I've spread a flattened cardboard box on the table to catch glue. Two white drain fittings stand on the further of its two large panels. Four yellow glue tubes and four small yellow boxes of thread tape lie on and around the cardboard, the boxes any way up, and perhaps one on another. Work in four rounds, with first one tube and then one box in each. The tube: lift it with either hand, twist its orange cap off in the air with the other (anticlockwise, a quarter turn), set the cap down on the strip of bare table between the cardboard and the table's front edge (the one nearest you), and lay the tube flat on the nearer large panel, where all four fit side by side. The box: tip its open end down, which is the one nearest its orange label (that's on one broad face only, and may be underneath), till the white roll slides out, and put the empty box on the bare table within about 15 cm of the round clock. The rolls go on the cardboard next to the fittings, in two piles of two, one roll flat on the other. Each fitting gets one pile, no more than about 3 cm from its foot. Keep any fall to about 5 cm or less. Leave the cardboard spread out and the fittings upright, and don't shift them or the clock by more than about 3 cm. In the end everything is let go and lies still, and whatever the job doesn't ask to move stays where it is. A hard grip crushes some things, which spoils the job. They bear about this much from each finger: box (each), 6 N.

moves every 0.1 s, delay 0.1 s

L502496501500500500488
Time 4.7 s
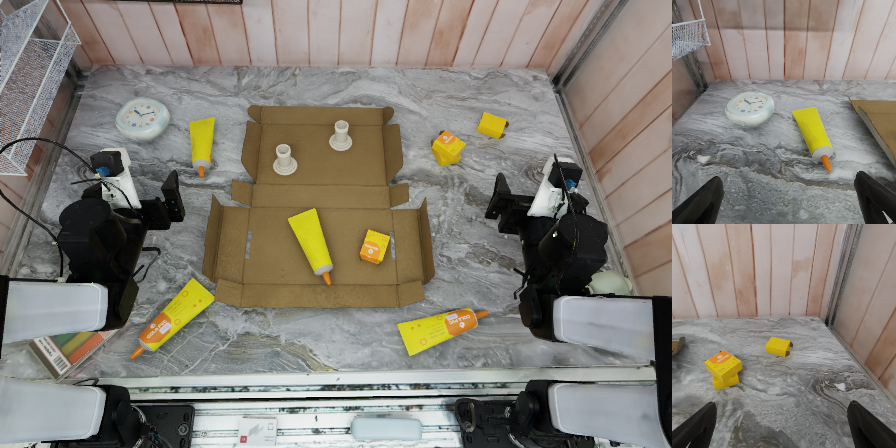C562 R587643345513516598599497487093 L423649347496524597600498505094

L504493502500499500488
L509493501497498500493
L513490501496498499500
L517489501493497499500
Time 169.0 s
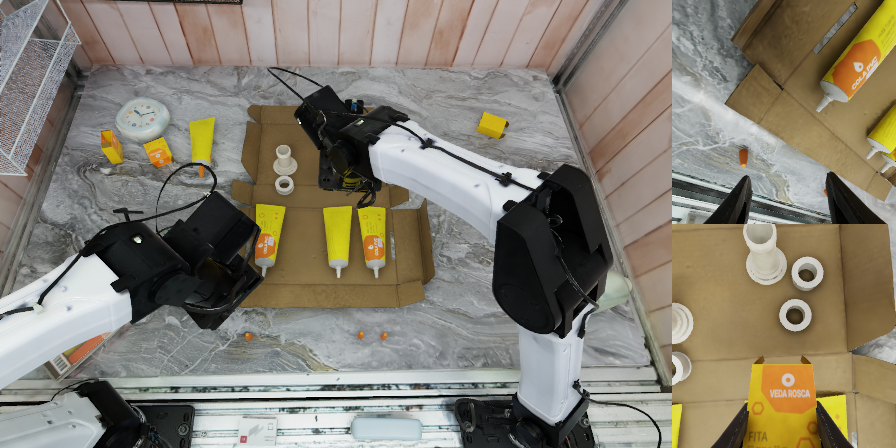C562 R511657353502590544600499498042 L469656297521596520568471568053

R483488506511470504500 L520488539521515477500
R483487507511470505500 L522486541521516477500
R483486506511470505500 L523485541522516476500
R484486507512470506500 L523484541522516475500
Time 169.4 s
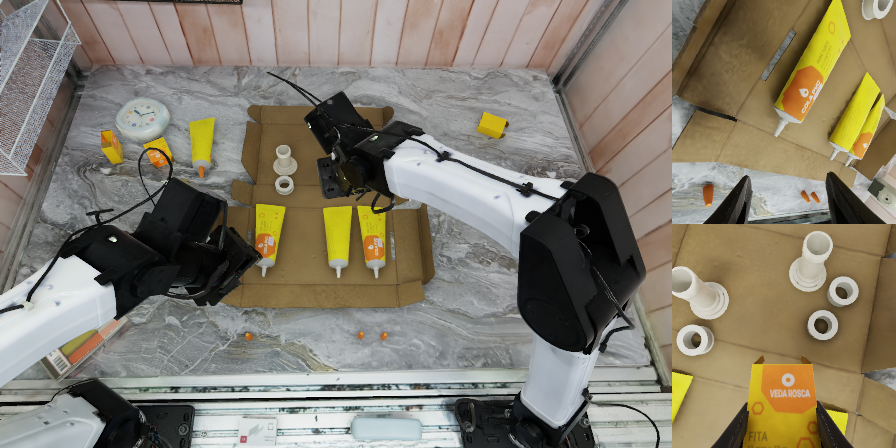C562 R507655352486586549596499529042 L471655309542585532565447555053

R484486506511470507500 L523483540522517474500
R483486505511469508500 L523480539523517474500
R482485504511469508500 L524477539523517473500
R482485503511469509500 L524474538524517473500
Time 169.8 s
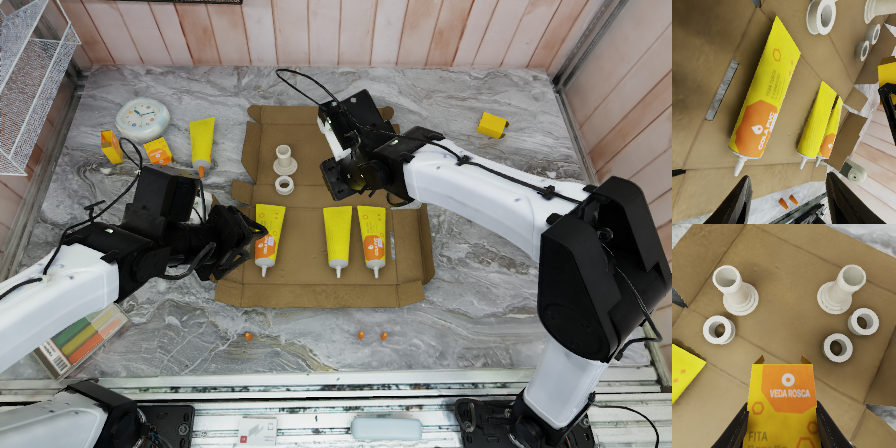C562 R506654353472583549586500550042 L473656319559572536557431545053

R481485501511469510500 L523472537524516473500
R482485500510468510500 L521468536524516473500
R482484501510468511500 L519467532524515474500
R481482501510468511500 L518466530523514475500
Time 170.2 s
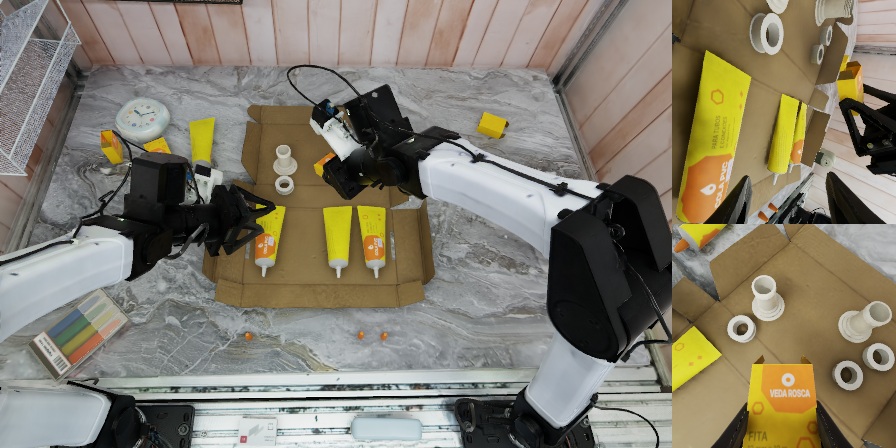C562 R503652353453577542568501574042 L477655331578550537541414531053

R481484499508468512500 L517464528522513476500
R481486497507467511500 L516462527522513477500
R480487497506468512500 L514461527522512478500
R482492496504468511500 L512461525521512480500
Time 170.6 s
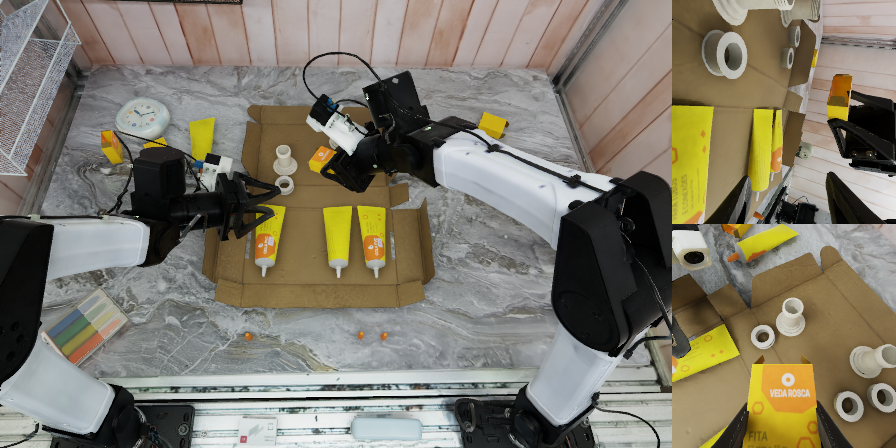C562 R501646354437570533546499589042 L480654339588531535525406522053

R483498493502468510500 L510462521520511481500
R485499491500468510500 L509464518519510482500
R486498490500470510500 L510466515518510484500
R488498489499472510500 L512468512517509486500
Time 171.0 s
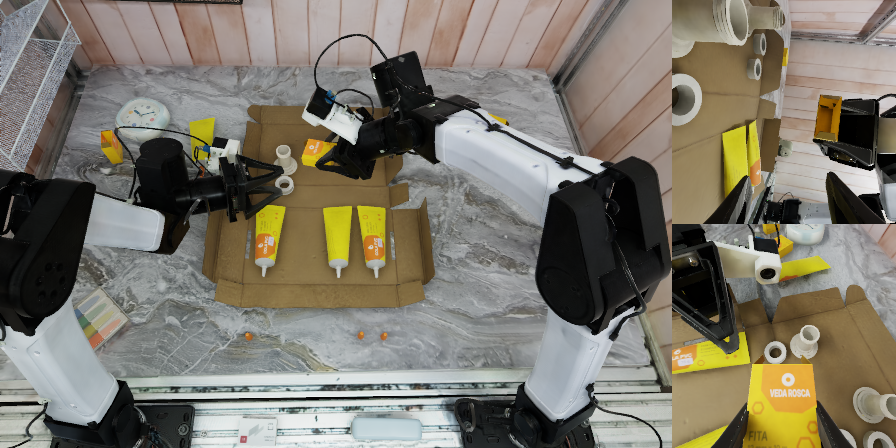C562 R498644355426565519524498597042 L482652346593516533512402515053

R491500488498477508500 L515469510516508488500
R492502488497482507500 L518472507515506491500
R495505488496487505500 L519476503512506494500
R496507491496491505500 L521479500511505496500
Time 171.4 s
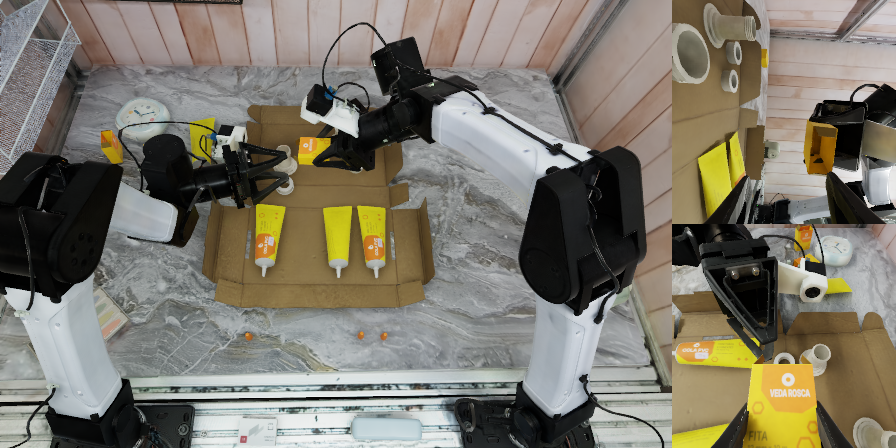C562 R496642354421561506506497600042 L485649352595505531502400509053

R497507493496494504500 L519483499509504497500
R497508496496496504500 L517488500508503498500
R497508497496497504500 L514489501507502498500
R497507497497497503500 L514489501507502498500
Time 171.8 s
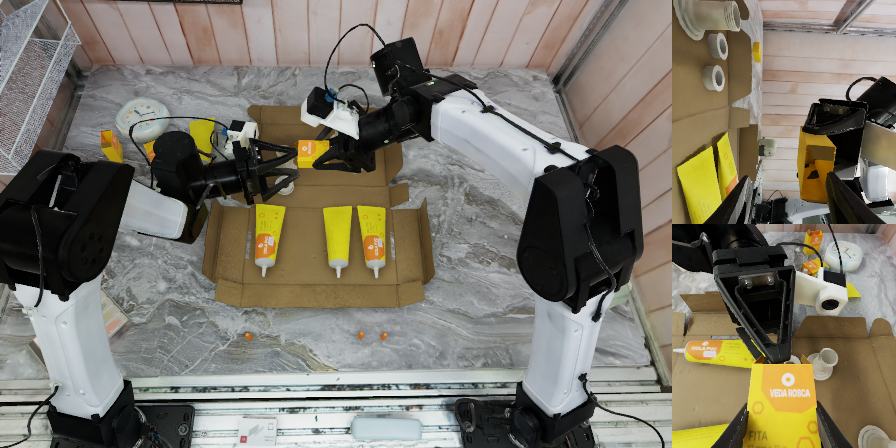C562 R496642353420559502502498600042 L489647352596503529501400508053

R497504497498498502500 L515487500507502498500
R498500498 L515487500507502498500
R498498499 L513488500507501499500
L512488501507501499500
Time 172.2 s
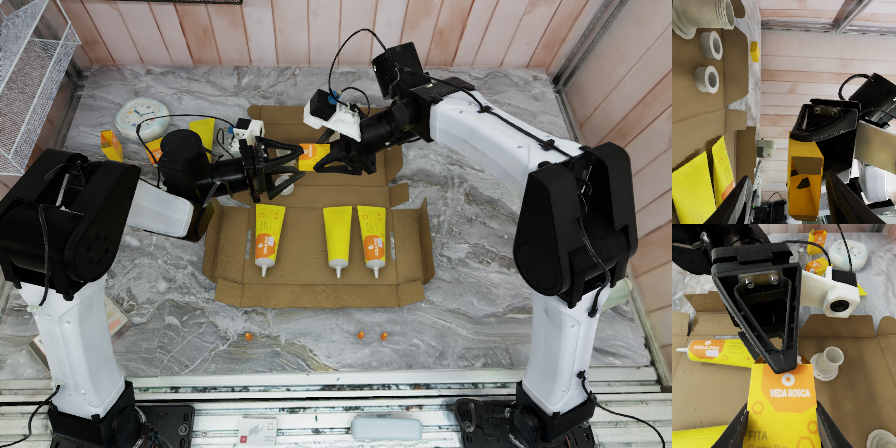C562 R496644353419558500500501600042 L492646353596502528500400507053

L510490500507501499500
L508489499508502498500
L507489498508502499500
L506490497508502499500
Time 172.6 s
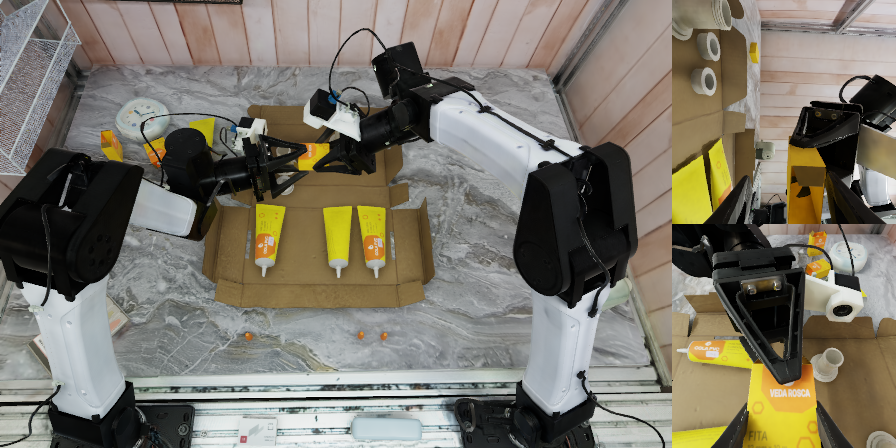C562 R496643353418558500500500600042 L493646353596502529500400508053

L506488497508502498500
L507488497508502498500
L506489498508502499500
L504491499506501499500
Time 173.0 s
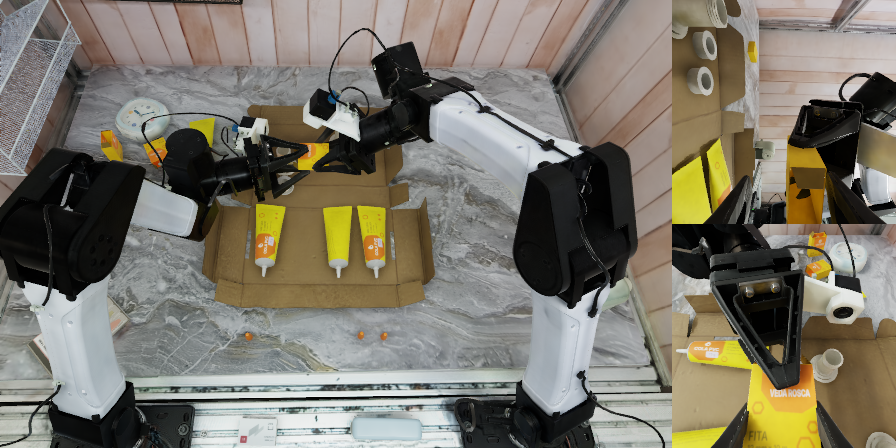C562 R495643353418558500500500600042 L494645353596501528500400505054

L501494499504501499500
L500497499
hold
hold
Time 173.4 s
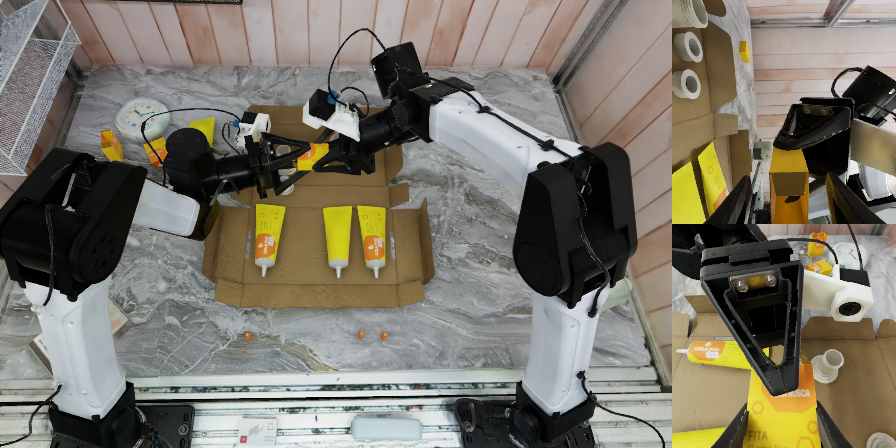C562 R495643353418558500500500600042 L494643353596499527499400501054

hold
hold
L500501500499500500470
L500501500499500500470
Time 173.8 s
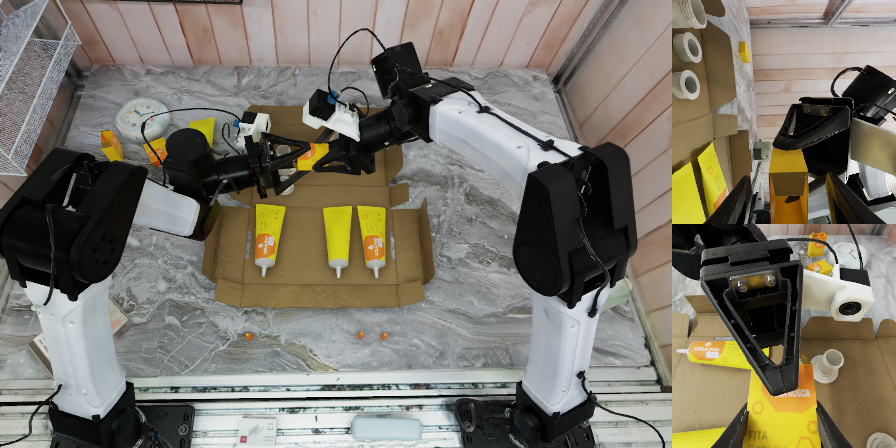C562 R495643353418558500500500600042 L494643353596499527498400500040

L500501500499500500483
hold
hold
hold
